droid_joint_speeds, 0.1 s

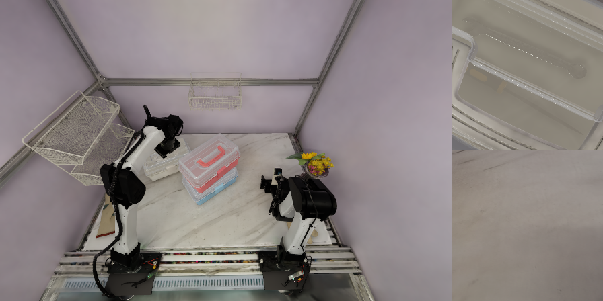R joints -6 110 16 74 -5 -2, 381 -323 32, 94 0 -35, 0 -100 0, 91. L joints -18 127 128 -83 -23 -66, 457 233 167, 25 33 -91, 78 -63 -2, 60. Camera -55 -61 801, 63 -1 -77, -1 -100 1

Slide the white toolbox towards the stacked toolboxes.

[0.00, 0.00, 0.00, 0.00, 0.00, 0.00, 0.00, 0.21, -0.03, -0.10, 0.35, 0.10, 0.64, 0.34]
